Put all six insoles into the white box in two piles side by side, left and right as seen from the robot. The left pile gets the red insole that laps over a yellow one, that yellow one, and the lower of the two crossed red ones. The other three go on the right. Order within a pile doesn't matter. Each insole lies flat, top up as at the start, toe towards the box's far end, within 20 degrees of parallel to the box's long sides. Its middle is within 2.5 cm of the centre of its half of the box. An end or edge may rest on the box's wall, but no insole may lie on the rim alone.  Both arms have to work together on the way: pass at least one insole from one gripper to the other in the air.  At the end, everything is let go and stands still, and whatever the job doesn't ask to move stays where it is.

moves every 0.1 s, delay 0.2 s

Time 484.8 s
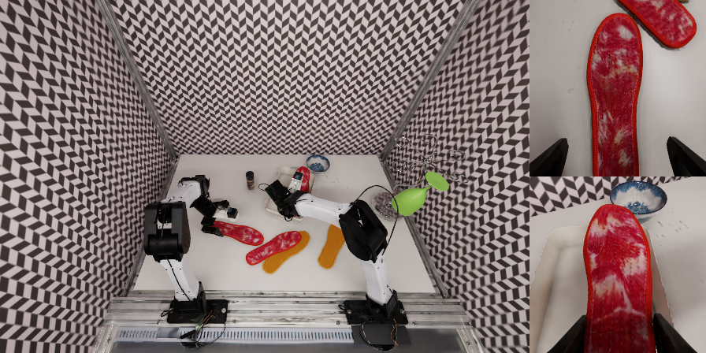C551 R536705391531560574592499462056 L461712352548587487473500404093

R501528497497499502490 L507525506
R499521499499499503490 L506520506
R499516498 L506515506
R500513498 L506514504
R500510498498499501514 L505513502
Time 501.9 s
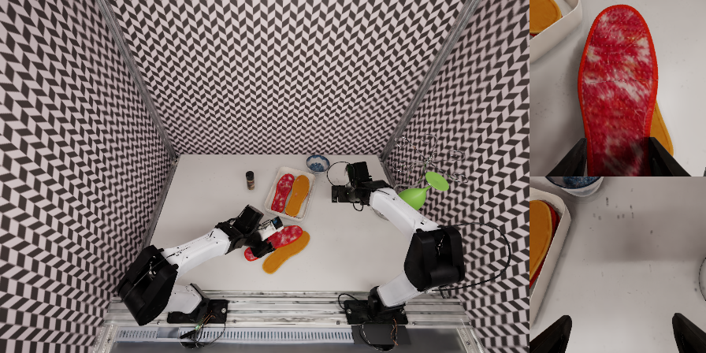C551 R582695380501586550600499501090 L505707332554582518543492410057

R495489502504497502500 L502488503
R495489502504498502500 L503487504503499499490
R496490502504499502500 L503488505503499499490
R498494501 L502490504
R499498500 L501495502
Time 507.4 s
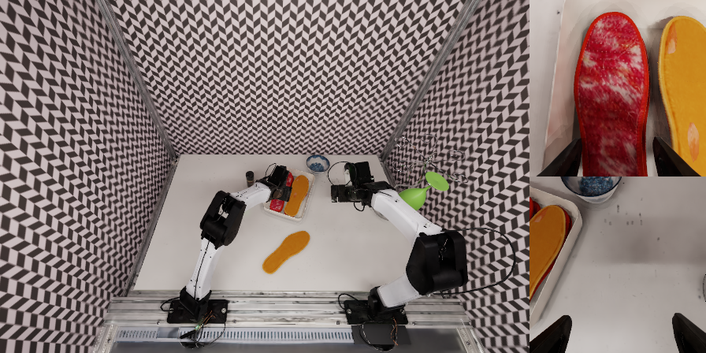C551 R581692381497584554600500504090 L520718401525581553594494466067

L498490499
L498474499
L498459499
L499443483500503500500
L500430467502506500500
L499439441503512500507
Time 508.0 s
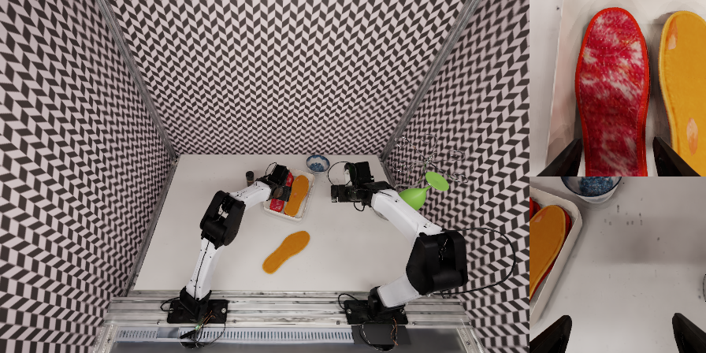C551 R581692381497584554600500504090 L519715400523583551594495466067

L501455422503516500507
L505476410502520501509
L508485413503521501505
L508485418504520499507
L507480421506519498505
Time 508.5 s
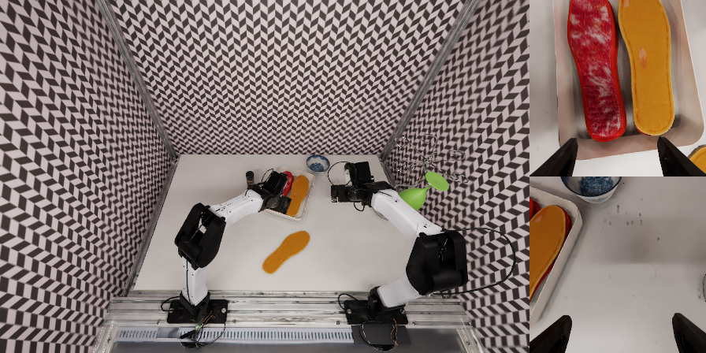C551 R581692381497584554600500504090 L516705367529586543585498447079

L507478422507519497508
L507480422507519497506
L506495433506516497506
L505510444505513498500
L504517470504507498500
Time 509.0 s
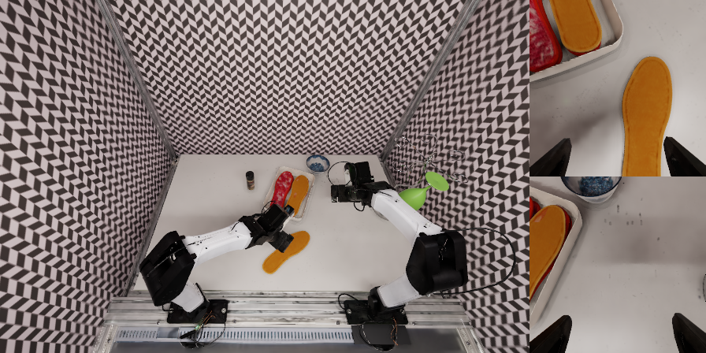C551 R581692381497584554600500504090 L517704335539585536569500427089

L506515490504502497500
L509500504505499495500
L511493507505498495500
L508491506504498496500
L506491504503498497500
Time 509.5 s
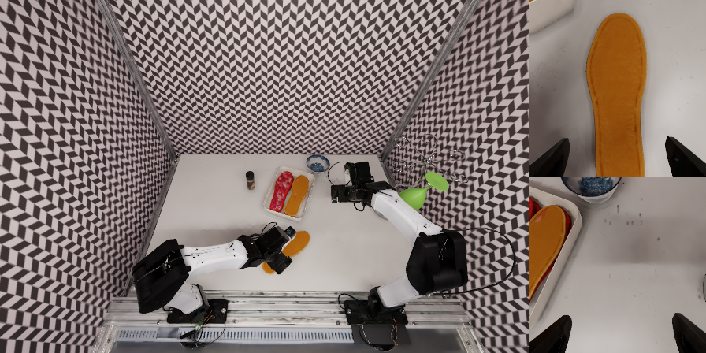C551 R581692381497584554600500504090 L516712327540585534563501422090

L505492503503499497500
L504493502502499497500
L504493501502499498500
L503494500
L502495500
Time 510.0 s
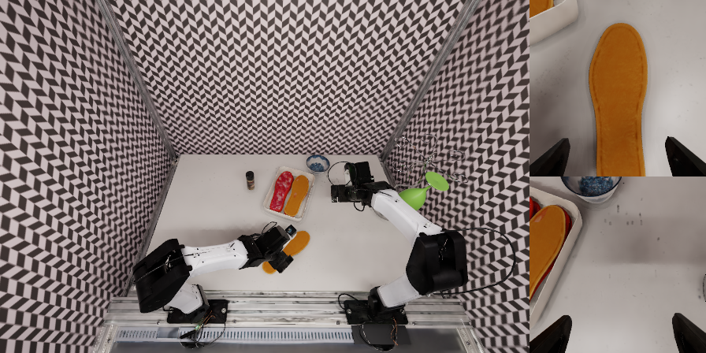C551 R581692381497584554600500504090 L517711328541584536564502423090

L502495501
L501495501
L501495501
L501495501
L501497500
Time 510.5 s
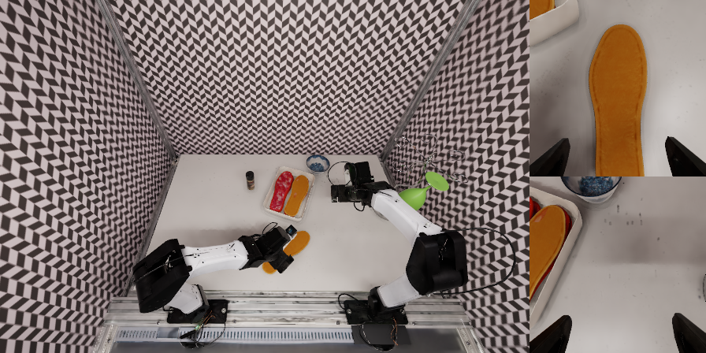C551 R581692381497584554600500504090 L517711328541583537564502423090

L501498500
hold
hold
hold
hold
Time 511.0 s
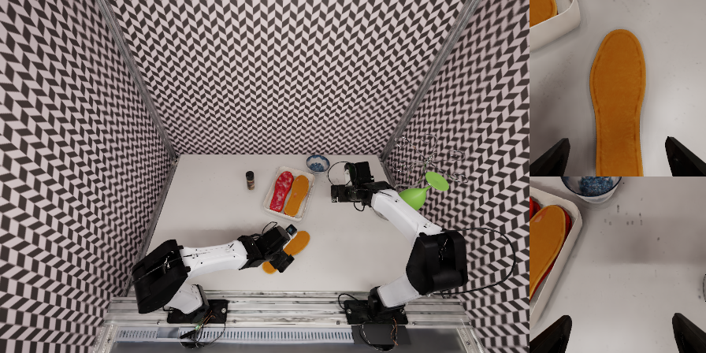C551 R581692381497584554600500504090 L518710328542583537564502423090

hold
L501506501
L502510502
L504522503500499500500
L504533503
L501536502
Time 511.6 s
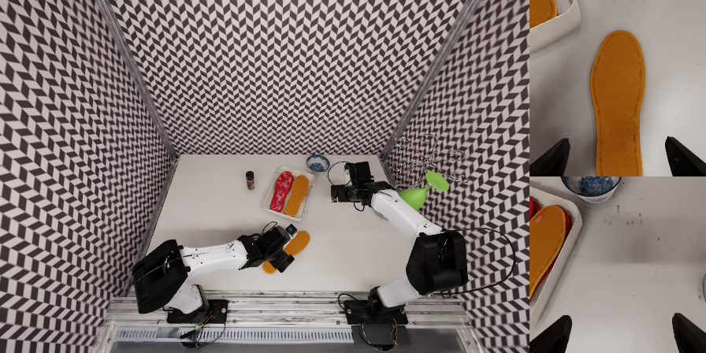C551 R581692381497584554600500504090 L519710329543582538564502423090

L498532500
L500523501
L501520502
L499521501
L497521500
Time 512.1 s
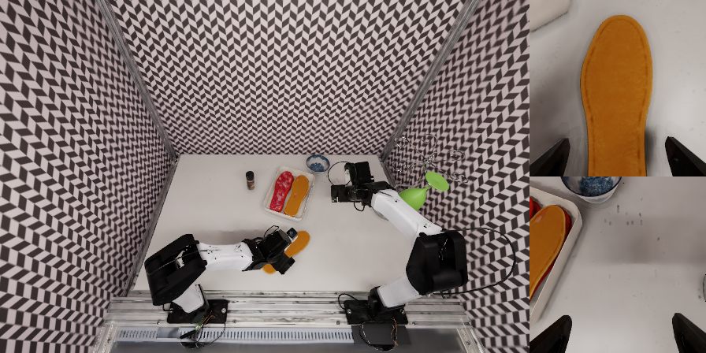C551 R581692381497584554600500504090 L520719329542583538565502424090

L496519499
L496516499
L496514499
L495513499
L494513498499499502491
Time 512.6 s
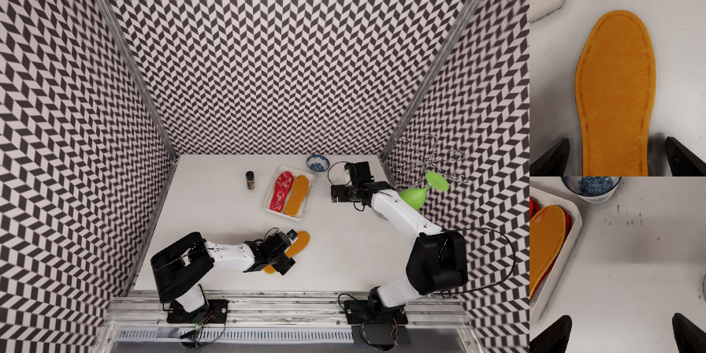C551 R581692381497584554600500504090 L520722329543582538565502424090

L493513498499499502491
L493514498498500502460
L494512498499500502460
L494511496497500503474
L493511494497501503478
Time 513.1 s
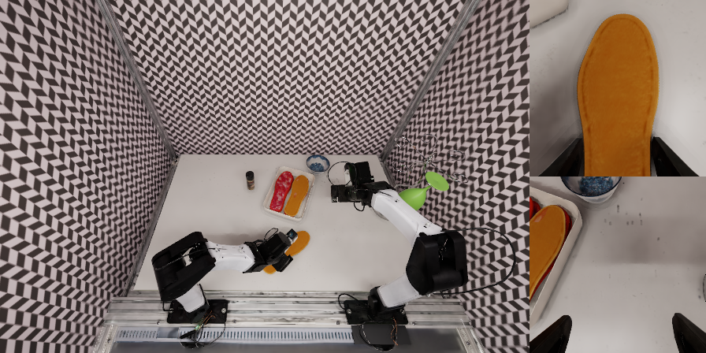C551 R581692381497584554600500504090 L521722330544580540565502424062

L492502494496501504478
L492494494496501504478
L493471493496501504490
L494449494497501503490
L497443497
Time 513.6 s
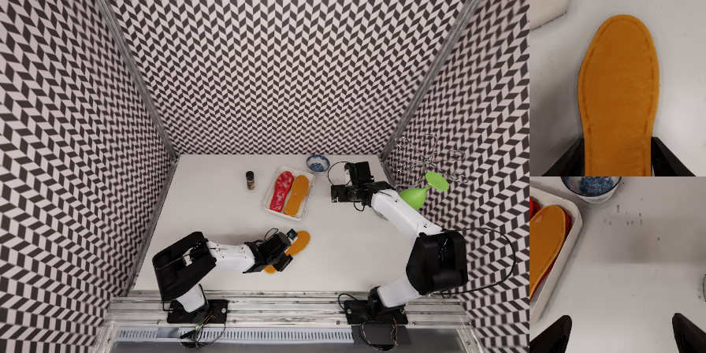C551 R581692381497584554600500504090 L520722329542582538565502424062

L502445501
L500466500
L498482499
L500486500
L504483503502500497490
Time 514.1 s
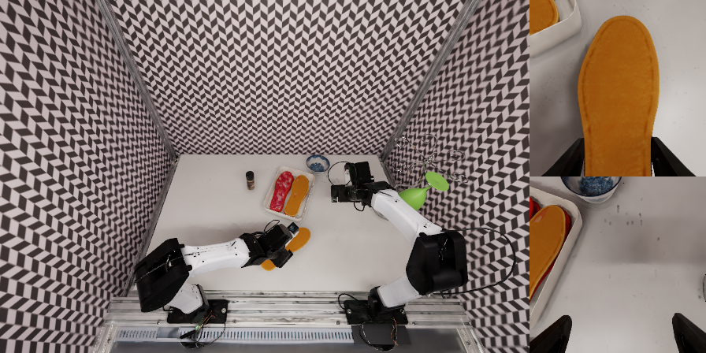C551 R581692381497584554600500504090 L518709328539585536564502424062

L507481504503499495490
L507481505503499495490
L506484504503500495490
L504491503
L501498501
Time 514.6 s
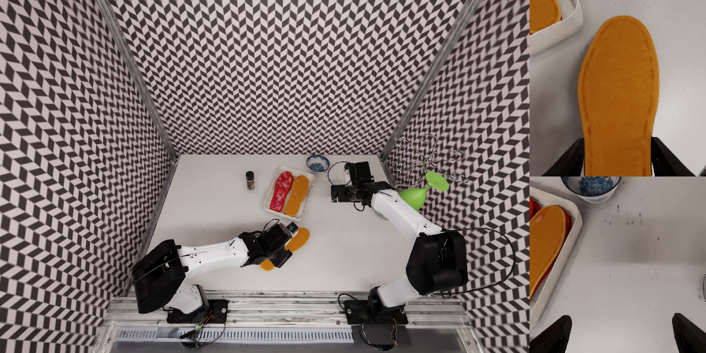C551 R581692381497584554600500504090 L519705329541583537565502424062

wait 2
L501493503500499500490
L501485506
L502475525500494500490
L501470542500490500490
L498484565499485501490
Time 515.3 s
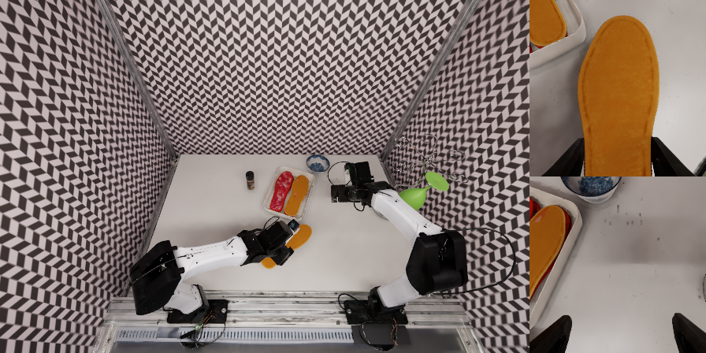C551 R581692381497584554600500504090 L521698333543581540567501426062

L496505575498483504490
L495521578496482505490
L496523578496482504490
L498516580498481502490
L499512582499480501490
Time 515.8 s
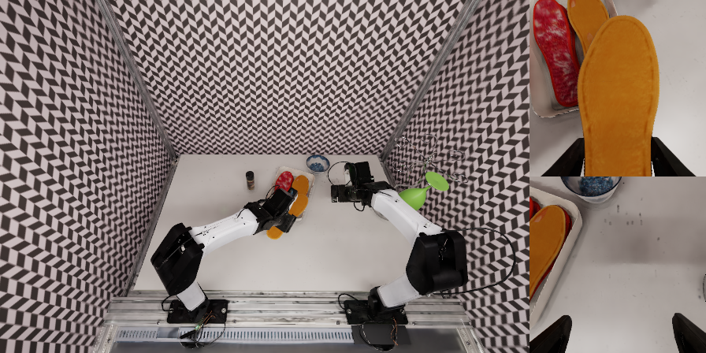C551 R581692381497584554600500504090 L522696362533581548581501442062

L498518577499480502490
L495527571498480503490
L492531549497484504490
L491531532496488504490
L490524513496493504490
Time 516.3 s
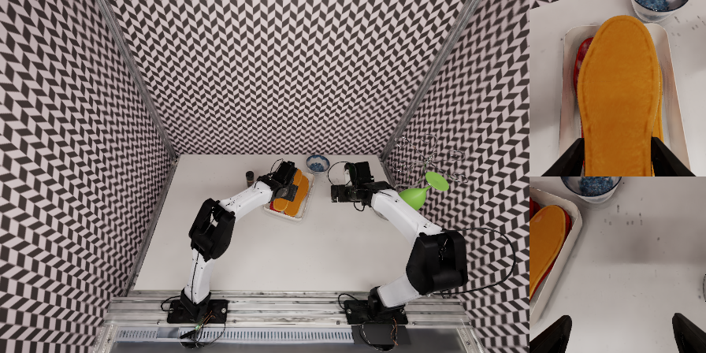C551 R581692381497584554600500504090 L524699395523579557593500463062

L493516506498495503490
L493513502498497503490
L493513502498497503490
L494513501498498503490
L494513501498498503490
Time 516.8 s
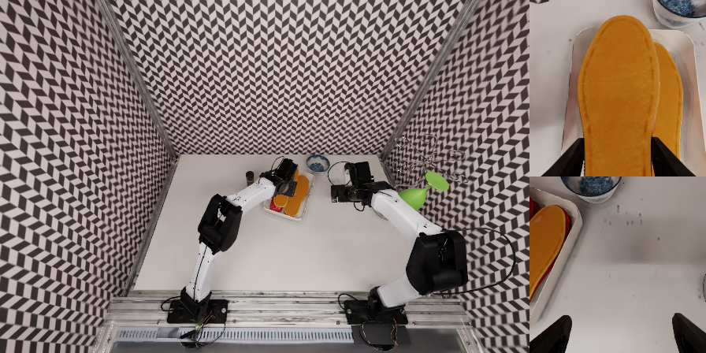C551 R581692381497584554600500504090 L523702398520580557594501467062

L494512501498498502490
L495510501498498502490
L496506501
L499502500
hold
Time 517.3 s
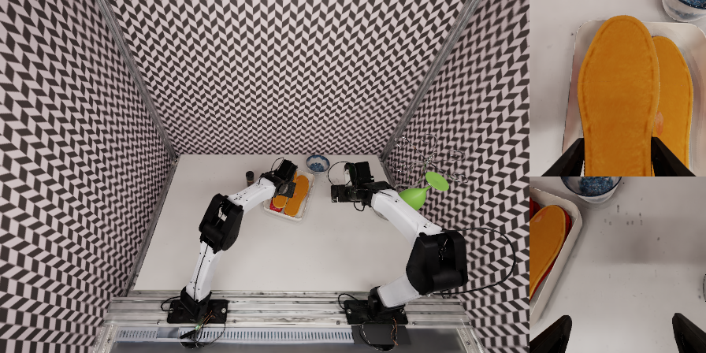C551 R581692381497584554600500504090 L522705398516582555595502469062

L501498500
L501498500
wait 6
L498506504
L494513507500502500490
L494523508
L494533507
L497537502
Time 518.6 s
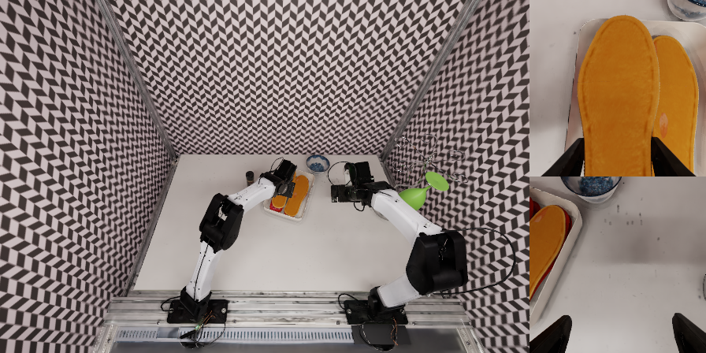C551 R581692381497584554600500504090 L521706400516581557595502470062

L501534498
L502521499
L503511500
L503507500501502499514
L501508498500502499510
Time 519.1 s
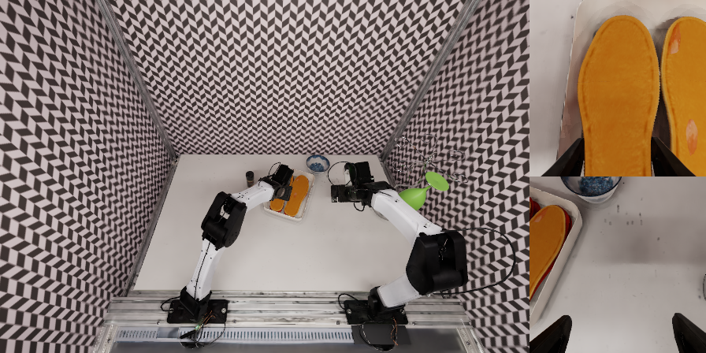C551 R581692381497584554600500504090 L519714401515582556595503470062

L501509497499502500508
L500509496
L500507497
L500506498
L500505498
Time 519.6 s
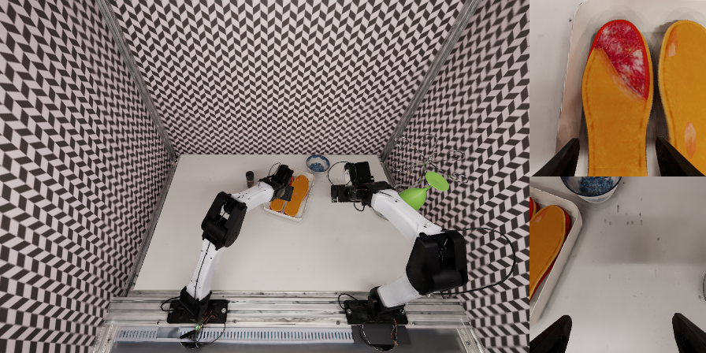C551 R581692381497584554600500504090 L520715401517581556595502469072

L500503499
L499496500
L499490500
L499474500
L499458500
L491436497
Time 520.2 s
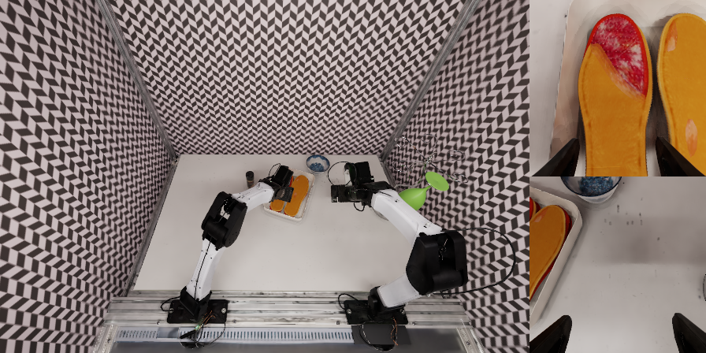C551 R581692381497584554600500504090 L520716400517582554595502468072

L482420491
L457430477501499499507
L438442468502499499507
L424463460501499499510
L423478460500500500506
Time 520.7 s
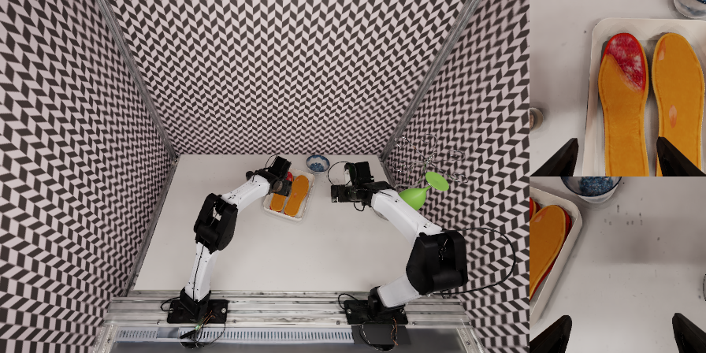C551 R581692381497584554600500504090 L510698395516583554595502468078

L433482465501501499508
L441480468503502498506
L459479477504503497505
L473479485505503497500
L491482494505503498500
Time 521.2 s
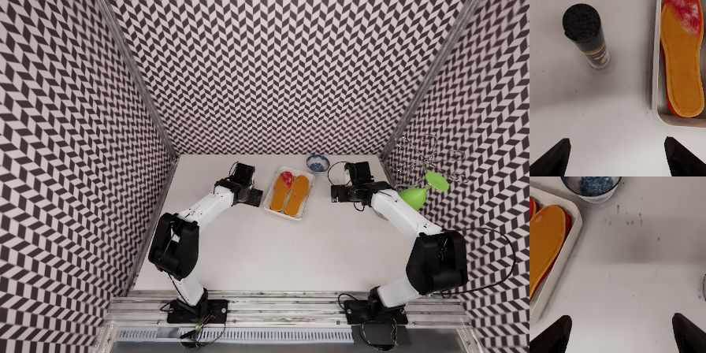C551 R581692381497584554600500504090 L478695379513585551596503472090

L499487497504503498500
L502487499503502498500
L501486499503501498500
L500486500503500499500
L500486500503500499500
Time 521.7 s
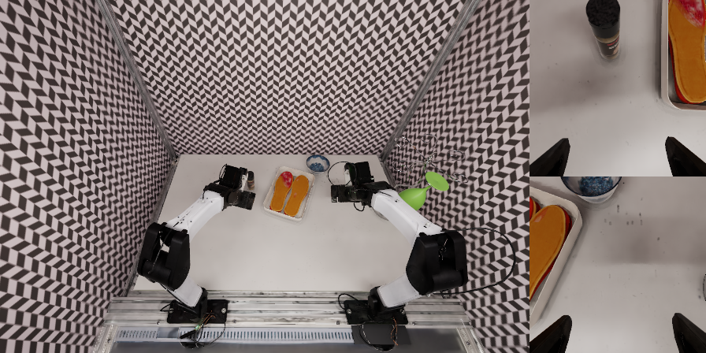C551 R581692381497584554600500504090 L477695378515585551595502469090

L500487500503500499500
L500489500
L500494500
L500498500
hold
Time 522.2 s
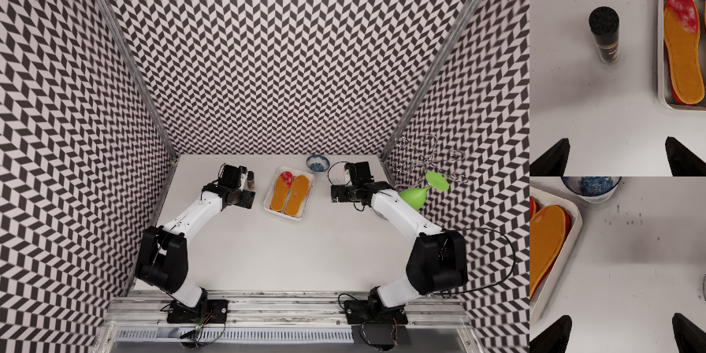C551 R581692381497584554600500504090 L477692378516583554595502469090

hold
hold
hold
hold
hold
